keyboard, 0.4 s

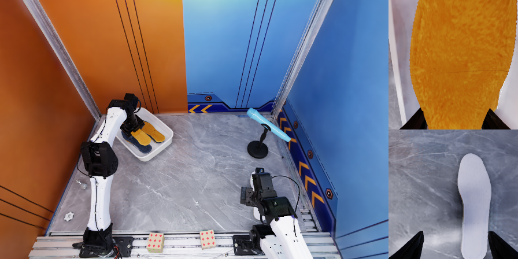R 247 784 302, 9 86 50, 99 -2 -13, 80. L -326 759 640, -8 97 23, 67 -12 74, 61. Camera 878, -1 76 65, 100 1 0

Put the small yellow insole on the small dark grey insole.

R> d25 f12 s11 k4 e4 j1 x1 L> a1 w1 x22
